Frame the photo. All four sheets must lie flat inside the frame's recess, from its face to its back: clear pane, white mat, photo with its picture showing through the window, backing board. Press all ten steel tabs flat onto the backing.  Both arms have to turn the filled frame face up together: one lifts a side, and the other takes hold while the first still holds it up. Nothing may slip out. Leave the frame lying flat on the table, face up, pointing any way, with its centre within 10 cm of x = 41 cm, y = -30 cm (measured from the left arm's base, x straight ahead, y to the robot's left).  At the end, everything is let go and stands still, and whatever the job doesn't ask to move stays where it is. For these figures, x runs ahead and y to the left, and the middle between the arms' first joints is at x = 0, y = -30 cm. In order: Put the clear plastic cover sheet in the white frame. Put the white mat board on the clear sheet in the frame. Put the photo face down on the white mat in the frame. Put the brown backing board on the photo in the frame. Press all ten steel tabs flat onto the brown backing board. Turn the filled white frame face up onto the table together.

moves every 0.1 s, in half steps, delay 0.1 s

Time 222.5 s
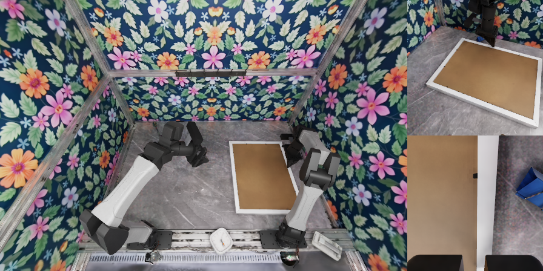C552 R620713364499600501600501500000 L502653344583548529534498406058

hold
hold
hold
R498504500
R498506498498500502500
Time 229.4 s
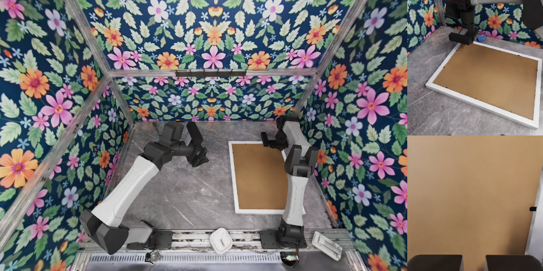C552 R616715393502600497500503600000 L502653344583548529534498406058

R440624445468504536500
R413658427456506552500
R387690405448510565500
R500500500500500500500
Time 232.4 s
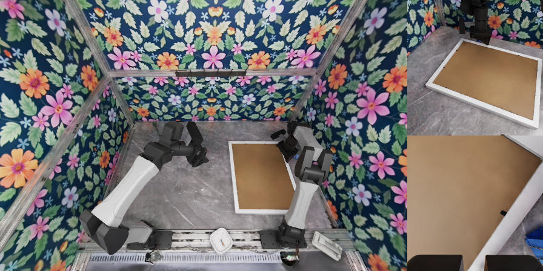C552 R620714371498600500591502541000 L502653344583548529534498406058

R484486460506578501500
R486492470504560503500
R492492482504538501500
R494488489504524501500
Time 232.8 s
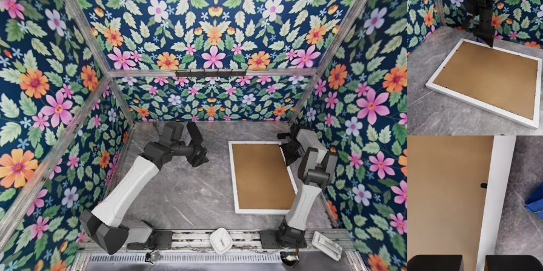C552 R619715366498600500600502508000 L502653344583548529534498406058

R498484491506514499500
R497484493506510499500
R500484492506508499500
R500482492506508499500
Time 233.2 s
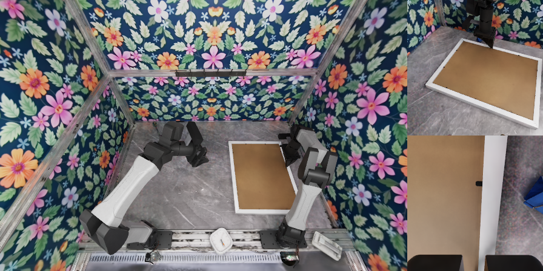C552 R618715365498600500600502502000 L502653344583548529534498406058

R501482494504506499500
R500486498
R498496498
hold
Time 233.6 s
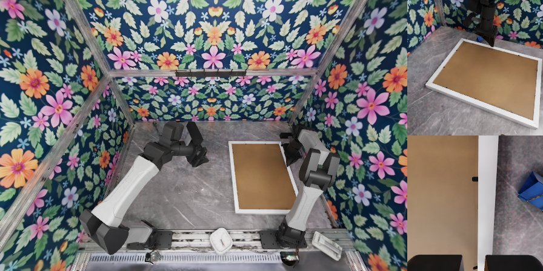C552 R618713365499600503600501499000 L502653344583548529534498406058

hold
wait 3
R498506502500498502500
R496512501497498504500
R496518499495498503500
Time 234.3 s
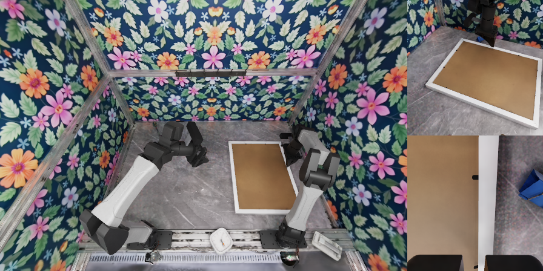C552 R618713364499600503600502499000 L502653344583548529534498406058

R496526497493500505500
R497530495491500504500
R495536493489498504500
R496542491487498503500
R496548491487500505500
R486568481481500510500
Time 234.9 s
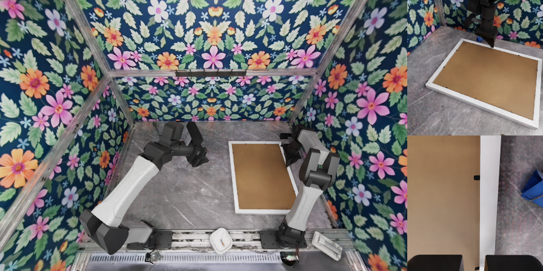C552 R618714364498600502600502499000 L502653344583548529534498406058

R476588470476500516500
R467600461473500521500
R459616453466500526500
R459614451466500524500
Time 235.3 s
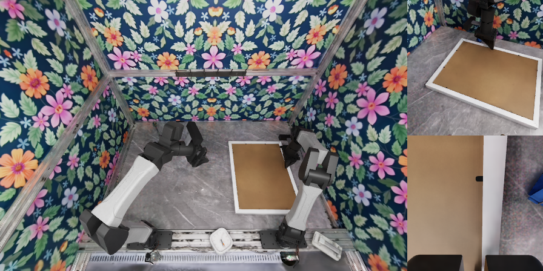C552 R617716364496600501600504499000 L502653344583548529534498406058

R459614451466500524500
R467604454469500520500
R474594460472500517500
R474594460472500517500
R474596460472500519500
R474596460472500519500
R474596460472500519500
R474594460472500517500
R474594460472500517500
R474596460472500519500
R474596460472500519500
R474596460472500517500
R474596460472500517500
R472596459472500519500
R474594460472500519500
R474594460472500517500
R500500500500500500500
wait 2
R500504500
R500490502504500499500
R501476506509500498500
R507468485509500498500
R512464464507500495500
R515474430
R517486410
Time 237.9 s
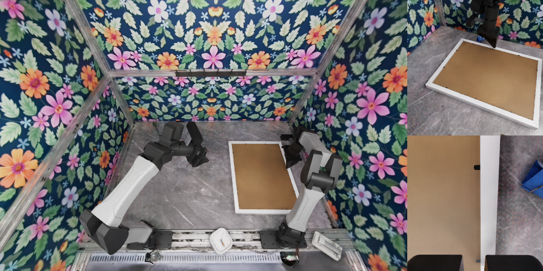C552 R618712360497600505600503498000 L502653344583548529534498406058

R516494395497496495500
R514496395497494495500
R509498396499492494500
R507498395502492492500
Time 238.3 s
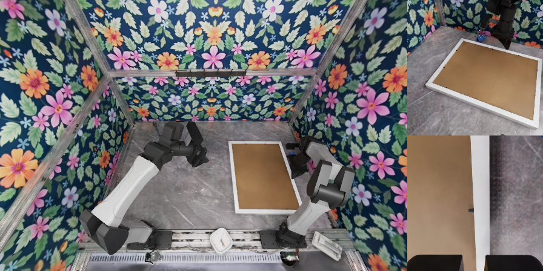C552 R619711343498600505600502496000 L502653344583548529534498406058

R506506424497492493500
R506512452493492496500
R508512479493492496500
R509508488495494497500
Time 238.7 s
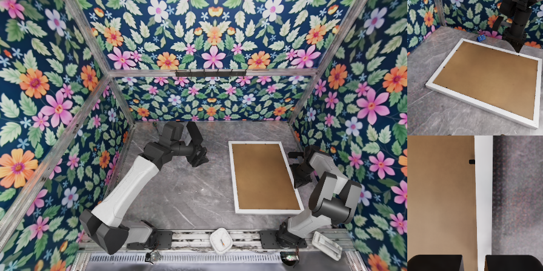C552 R618712331498600506600502497000 L502653344583548529534498406058

R510504492497494495500
R511504494497496495500
R509502494497496495500
R511500496497496495500
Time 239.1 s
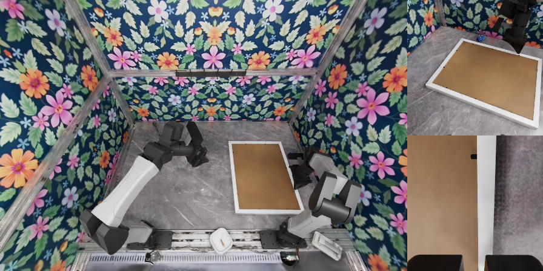C552 R618713331498600505600502498000 L502653344583548529534498406058

R509500496497496495500
R507500497
R505500497
hold
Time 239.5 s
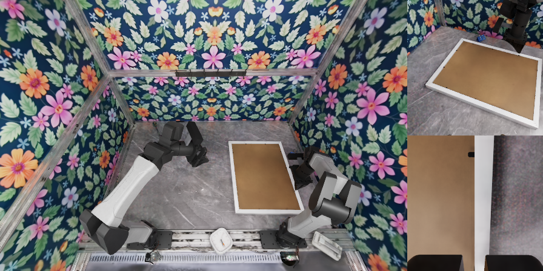C552 R619712330500600504600500500000 L502653344583548529534498406058

hold
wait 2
R498506498496502501500
R501510496494502501500
R499516494491502502500
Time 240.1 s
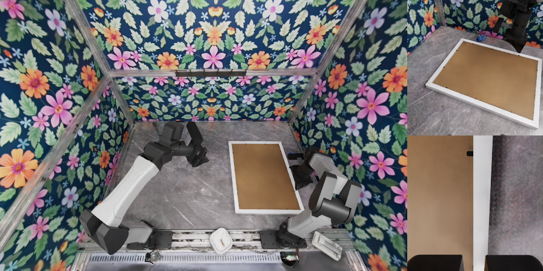C552 R619712330501600504600499500000 L502653344583548529534498406058

R497522493489502504500
R497524493489502506500
R495522493489502506500
R497518493491500504500
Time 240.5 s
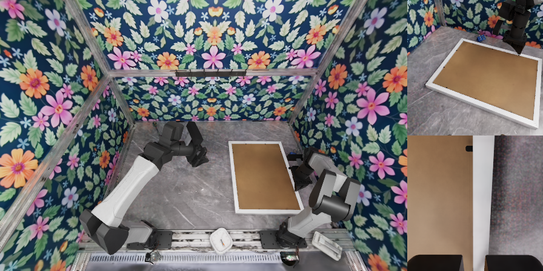C552 R619714330500600500600500500000 L502653344583548529534498406058

R495520493491500504500
R468534489490502520500
R438550483491504535500
R380556479488514567500
R319562475486522599500
R324564474484522597500
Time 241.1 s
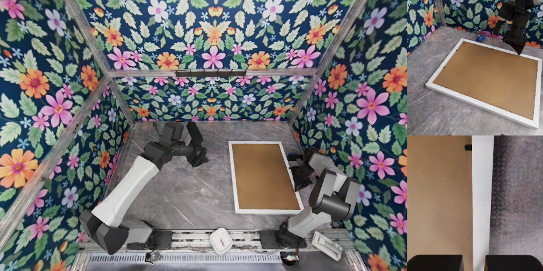C552 R619715329497600501600503499000 L502653344583548529534498406058

R333558480486520589500
R500500500500500500500
R500500500500500500500
R505490507
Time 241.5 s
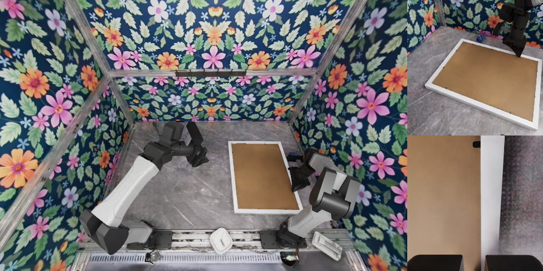C552 R616716329490599500599510497000 L502653344583548529534498406058

R501490504
R501492506
R502492509
R503478513507498495500
R507464516514498491500
R496458507517482489500
R485458495514464491500
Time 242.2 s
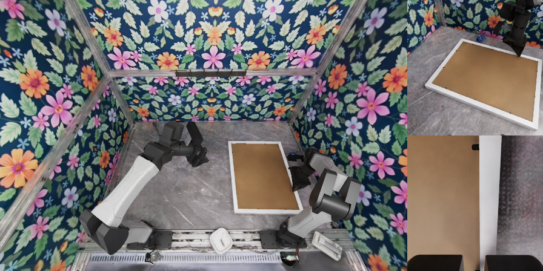C552 R617714330492600504600508498000 L502653344583548529534498406058

R469476473506440493500
R458492457497424495500
R457498450495414495500
R463498453495410493500
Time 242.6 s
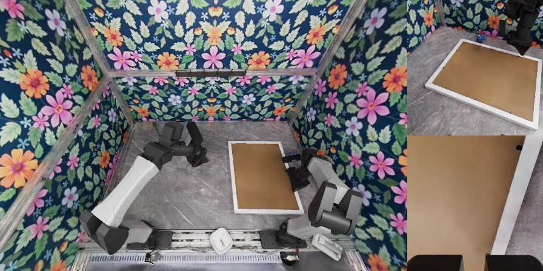C552 R612710326494600506597504525000 L502653344583548529534498406058

R468498459497408493500
R472500459499408494500
R475500462502408492500
R477500465504408493500
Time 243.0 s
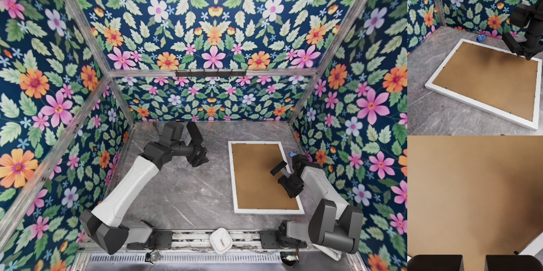C552 R606709318496600504576501565000 L502653344583548529534498406058

R478500469506408491500
R479502473506408489500
R478504477509408488500
R480506479509408486500
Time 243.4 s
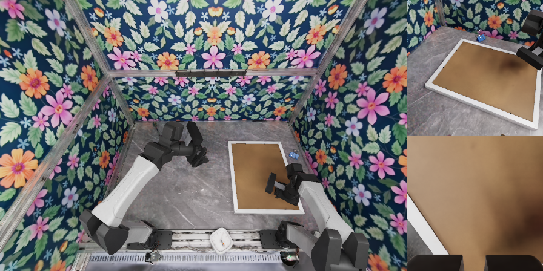C552 R601709312498600507539494592000 L502653344583548529534498406058

R486512481502428490500
R491516484493450494500
R494514491491470496500
R493510492492482498500
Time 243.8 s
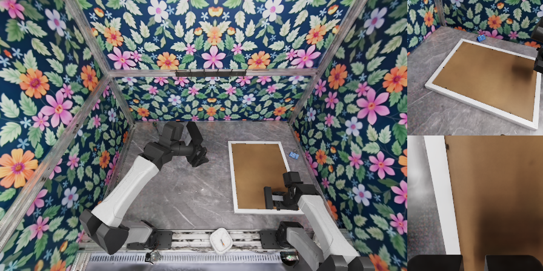C552 R599710309500599510506490599000 L502653344583548529534498406058

R495506493494490499500
R495506493494494499500
R495506493494496499500
R495506493494496501500
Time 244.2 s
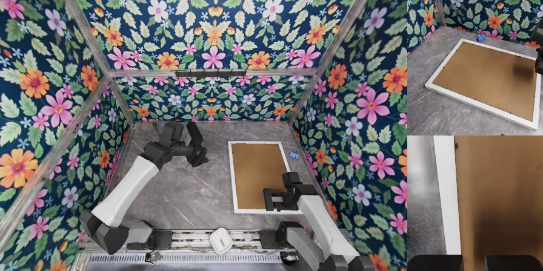C552 R598711309500600510501490600000 L502653344583548529534498406058

R498506491494498501500
R499504496
hold
hold
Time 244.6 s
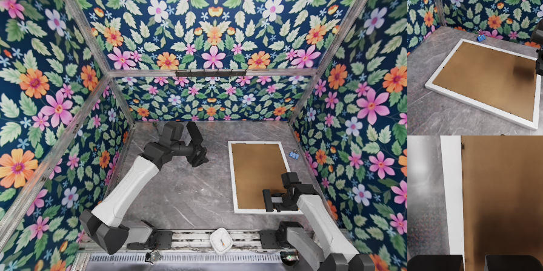C552 R598711309500600507500493600000 L502653344583548529534498406058

hold
hold
R495500497
R491500494499500504500
R492506490493500505500
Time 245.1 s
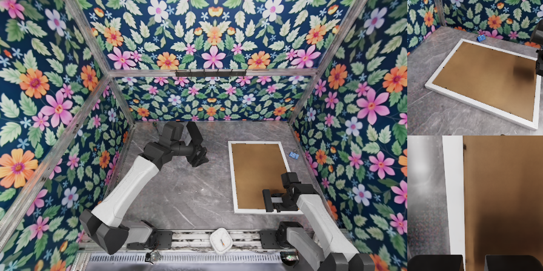C552 R598711308500600506499494600000 L502653344583548529534498406058

R494512489489502506500
R495518487483502505500
R495520487481502504500
R494516489485502505500
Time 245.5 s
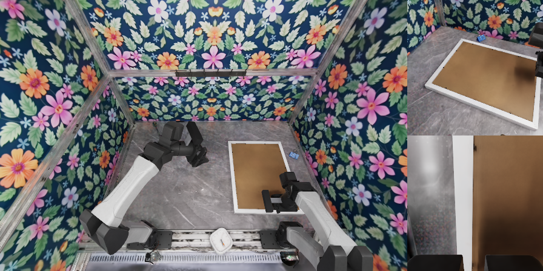C552 R598713307500600498499502600000 L502653344583548529534498406058

R496512491489502504500
R495508495493502505500
R495508495493502505500
R457522489496500528500
